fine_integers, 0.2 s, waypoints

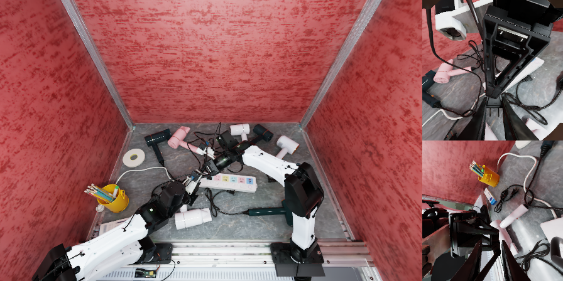R 267 87 188, -32 82 -48, 56 -24 -79, 32. L 244 108 167, 76 -46 -45, -59 -79 -18, 26. Camera -90 44 877, 62 0 -78, 0 -100 0
26729,8654,18753,-18969,-8231,-407,3179,24441,10755,16731,23616,-9330,15328,2646

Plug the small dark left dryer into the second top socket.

26765,8539,18568,-19162,-8170,-441,2988,24585,10644,17212,23421,-9145,15598,52
